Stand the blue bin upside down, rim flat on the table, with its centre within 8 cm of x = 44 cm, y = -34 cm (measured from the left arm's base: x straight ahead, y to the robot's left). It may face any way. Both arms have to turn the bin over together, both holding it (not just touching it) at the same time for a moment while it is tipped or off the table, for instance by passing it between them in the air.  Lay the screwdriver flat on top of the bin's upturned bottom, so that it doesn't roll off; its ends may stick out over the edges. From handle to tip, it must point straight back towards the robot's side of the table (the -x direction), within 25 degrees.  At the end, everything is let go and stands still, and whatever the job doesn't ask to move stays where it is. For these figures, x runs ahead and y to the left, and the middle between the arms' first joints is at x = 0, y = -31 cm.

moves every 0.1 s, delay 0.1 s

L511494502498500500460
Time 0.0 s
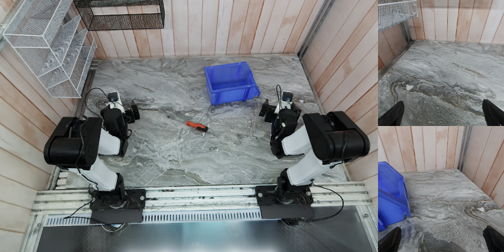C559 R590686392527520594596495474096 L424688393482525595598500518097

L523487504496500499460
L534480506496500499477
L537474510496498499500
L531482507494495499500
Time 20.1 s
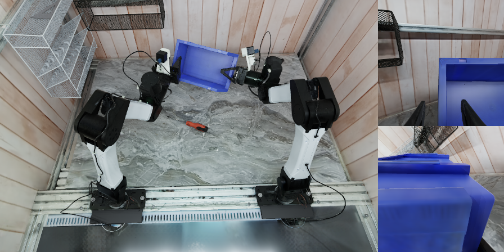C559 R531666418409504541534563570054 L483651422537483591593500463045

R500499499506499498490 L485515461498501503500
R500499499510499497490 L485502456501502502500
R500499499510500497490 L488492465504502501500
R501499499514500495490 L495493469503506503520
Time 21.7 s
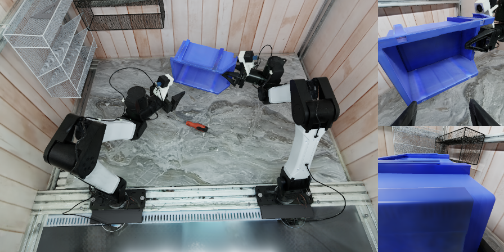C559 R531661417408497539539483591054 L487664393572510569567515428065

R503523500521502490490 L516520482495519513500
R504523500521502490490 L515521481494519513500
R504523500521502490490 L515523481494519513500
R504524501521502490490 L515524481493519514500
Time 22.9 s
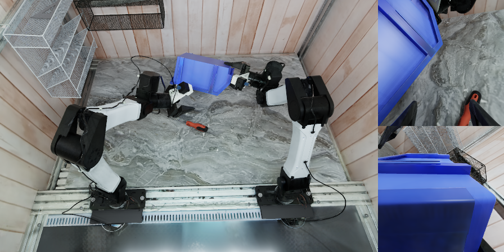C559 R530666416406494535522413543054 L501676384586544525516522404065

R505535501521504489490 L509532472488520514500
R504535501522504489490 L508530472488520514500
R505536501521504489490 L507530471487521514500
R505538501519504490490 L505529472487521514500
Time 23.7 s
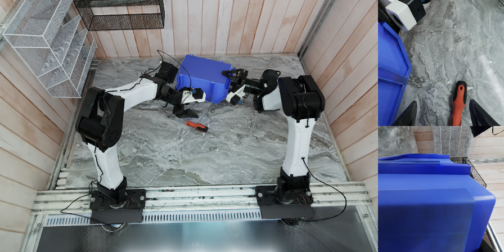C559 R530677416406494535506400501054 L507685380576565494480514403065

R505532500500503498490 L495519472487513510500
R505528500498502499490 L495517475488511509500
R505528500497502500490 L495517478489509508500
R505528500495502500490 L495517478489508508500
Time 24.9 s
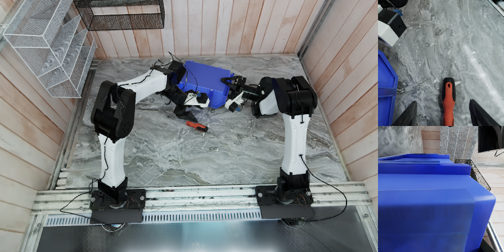C559 R530684416406494534505400496054 L507689376567571477463505407065

R505517502494502500490 L496506488494501503500
R505511502496502500490 L497503493496500502500
R504505501497502500490 L498502495497500501500
R502502500 L499502497
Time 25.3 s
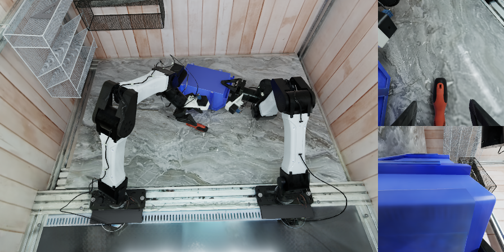C559 R531688416407496536504400499054 L506691374564572473462499407065

L499501499
hold
hold
R499503499
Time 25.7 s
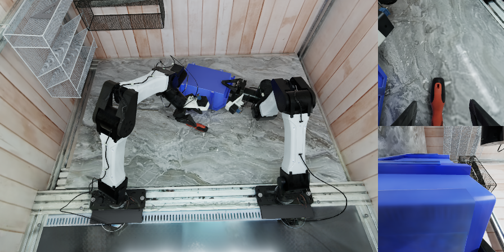C559 R531689416407496537504400499054 L506691373564572472462498408065

R499504500
R499507500
R499510500
R499513500
R499515500
R499515500
R499514500
R500500500500500500490
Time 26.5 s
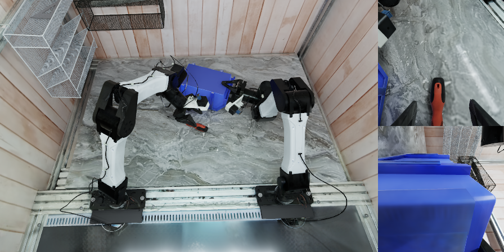C559 R531689416407495537505400498054 L506691373564572472462498408065

hold
hold
hold
R500501500500500500537 L502511501
R500501500500500500537 L504521503
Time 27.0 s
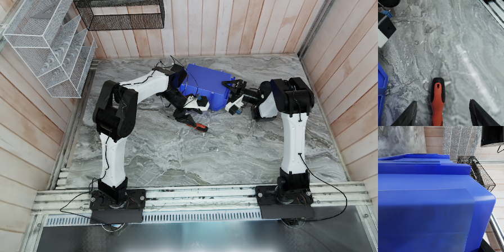C559 R531689416407494537505400498056 L506691373564572472462498408065

R500501500500500500531 L505533504
L506540504
R501501499 L507538503
R503501498 L508535503
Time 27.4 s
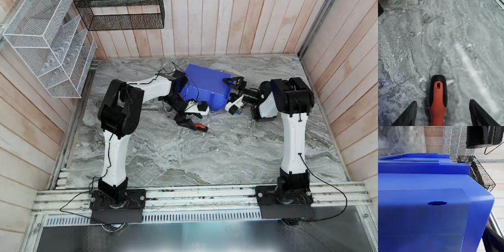C559 R531689416407494537505400498090 L506703373563572470462495408065

R508500496499500499500 L508521503503500498500
R514501494 L507509502503500498500
R522498491499499498500 L506501502
R527492490501499497500 L505499501
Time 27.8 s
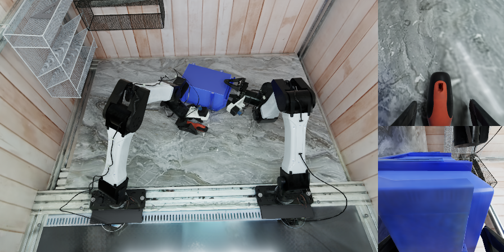C559 R535691415408496539505400500090 L507709374564572471461497408065

R532484490502500496500 L504499499
R532480491502500497500 L503499498
R522483493501499497500 L503499498
R518487495500499498500 L502498499
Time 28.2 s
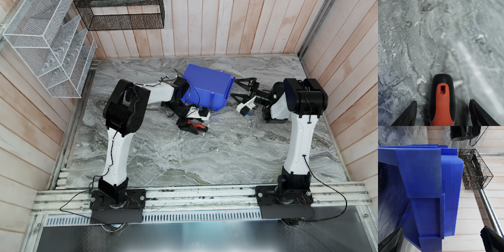C559 R546688414410498543502400499090 L508709374564571472461498408065

R514490495 L501498500
R514490495498499499500 L500498501
R511491496 L500498501
R509490497499500499500 L500497501500500500460
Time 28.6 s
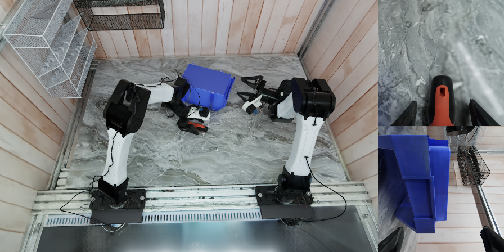C559 R552685414411499545501400499090 L508709374564571472462498408065

R506491498 L500497501500500500460
R506491498 L500498501500500500460
R506490498500500499500 L500498500500500500470
R505490498 L500498501500500500471
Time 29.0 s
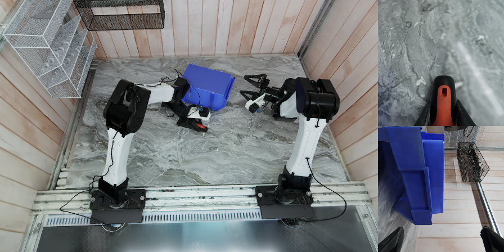C559 R554684414412499547501400500090 L508709374564571472462498408030

R505489498 L500498500500500500471
R505490499500500500500 L500498500
R504493498 L500498501
R502494498 L500498501
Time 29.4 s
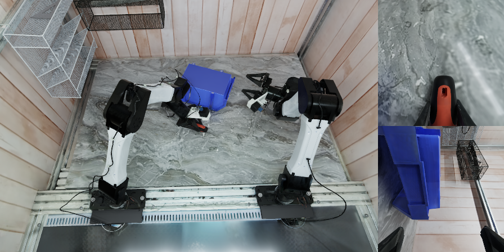C559 R556682415412499548500400499090 L508709374564571472462498408030

R500494497 L501498501
R499494497 L501498501
R499494497 L501498502
R499494497 L501498502
R499495497 L501498502
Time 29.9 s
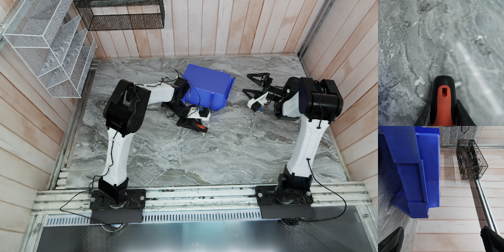C559 R557682415412499548500400499090 L508709373564571471462497408030

R500497498 L501498501
hold
hold
hold
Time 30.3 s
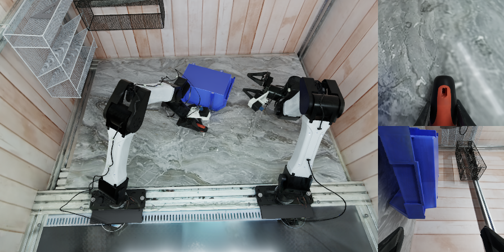C559 R557680414412499547500400499090 L508709374564571472462498408030

hold
hold
L500488501
L500478501500498500490
L501466502501493500490
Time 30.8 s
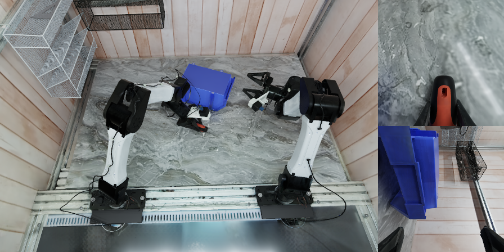C559 R557680414412499547500400500090 L508708374564571472462497408030

L500457502501489500490
L500458504500482500490
L499466504498478502490
L498477508497474503490
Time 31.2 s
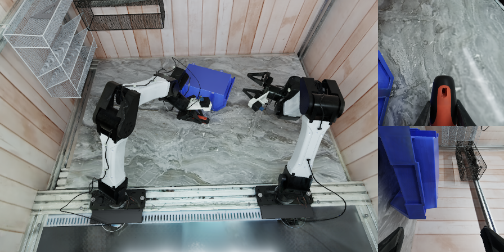C559 R557680414412499547500400500090 L509691375569570482475500403030

L500481515498471503490
L500481522500469503490
L501479527501468502490
L502478533502468502490
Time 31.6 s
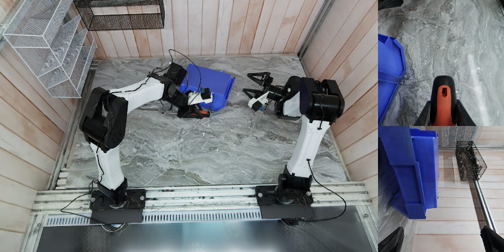C559 R557680414412499547500400500090 L510685376570571495497496400030

L502479536503468502490
L501481539503467502490
L502478544505467501490
L503473549507467500490
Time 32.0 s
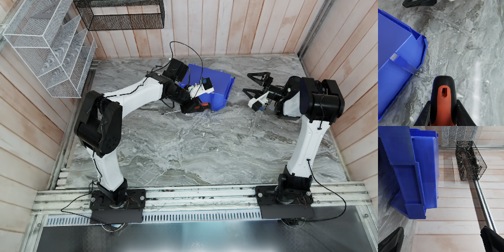C559 R557680414412499547500400500090 L510680382566574511525493403030

L504470552508466499490
L503474553508466499490
L502480552508466500490
L501489552506466501490
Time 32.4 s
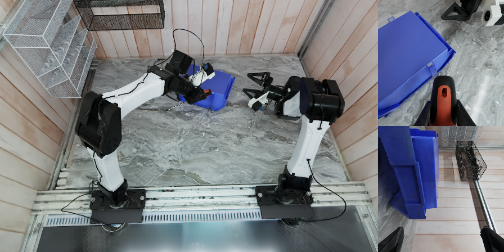C559 R557680414412499547500400500090 L511671393559574533554495416030

L501496553505466502490
L499501552505465502490
L496504549504465502490
L494505545504465502490
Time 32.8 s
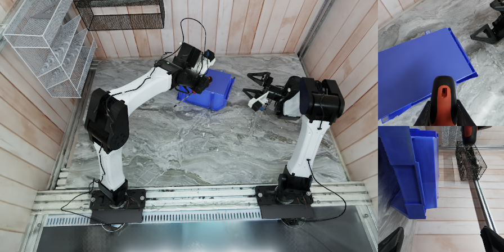C559 R557680414412499547500400500090 L513669404548574547573496431030

L494505544504465502490
L493507542504465503490
L492508539504466503490
L490509530504473503490
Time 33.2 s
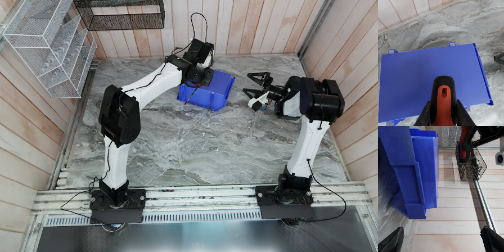C559 R557680414412499547500400500090 L514669413533574559589497454030

L488510525504474504490
L488509523504476504490
L491508524505477504490
L492508520505481504490
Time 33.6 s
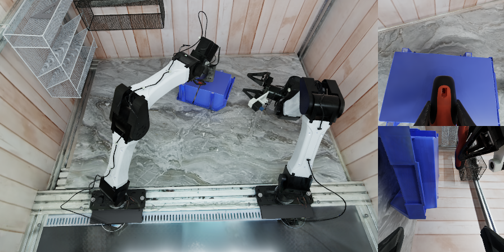C559 R557680414412499547500400500090 L514670418520575563596497473030

L490510518504481504490
L490510518504480504490
L491510519504479504490
L491511518504480505490
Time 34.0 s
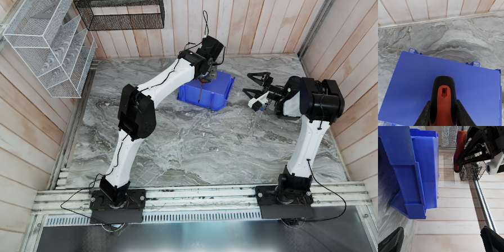C559 R557680414412499547500400500090 L514671422511575566599497487030

L490511513504485506490
L488511510504489506490
L488509508504492506490
L490507510505493506490
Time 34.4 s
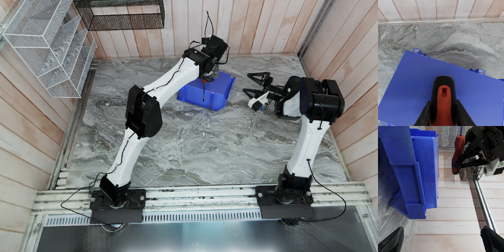C559 R557680414412499547500400500090 L513672423505575566600497497030

L491507510504494506490
L491507510505494506490
L493506509504495505490
L495504507504496503490
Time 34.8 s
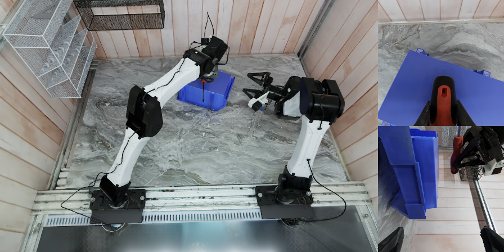C559 R557680414412499547500400500090 L512673424501575567600500499030

L497501506503497502490
L499498505503498500490
L501499503
L502498502
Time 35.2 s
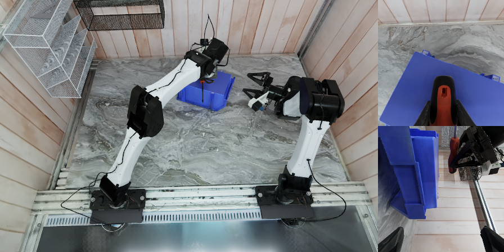C559 R557680414412499547500400500090 L511674425497573568600503502030

L502499501
hold
hold
hold
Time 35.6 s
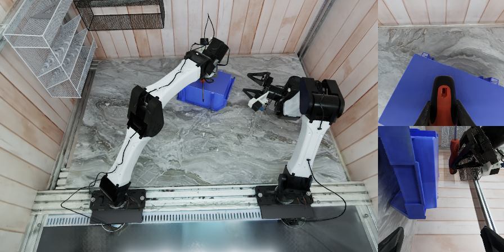C559 R557680414412499547500400500090 L511674426497572569600502503030

hold
L503505501
L505509504
L507513506
L508513507
L507508506
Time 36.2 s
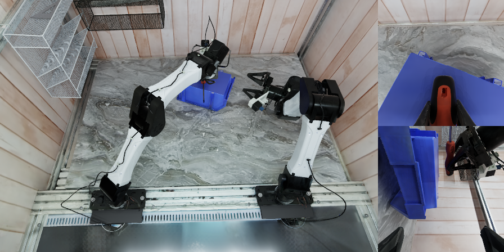C559 R557680414412499547500400500090 L512677427496573568600503503030

L506502505
L505500504
L504500503
L504503503
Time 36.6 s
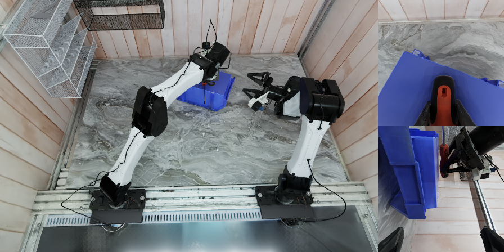C559 R557680414412499547500400500090 L513680428496573568600503503030

L503506502
L502508501
L501509500
L500509499
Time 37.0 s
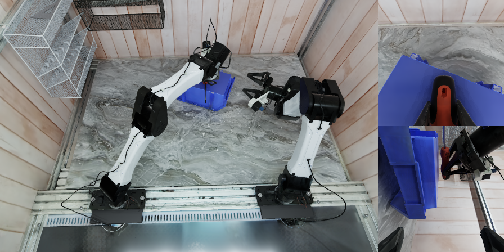C559 R557680414412499547500400500090 L514679429498571570600501503030

L500509498
L500508498
L500507498
L500504499
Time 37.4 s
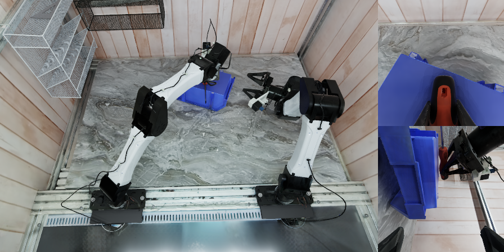C559 R557680414412499547500400500090 L514681429497572570600501503030

L500502499
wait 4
L500501499499501500526
L500501499499501500526
L500501499499501500522
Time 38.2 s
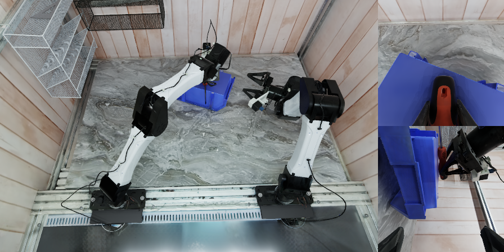C559 R557680414412499547500400500090 L514681429497572569600502503043

hold
L500490495
L500483490
L499470482
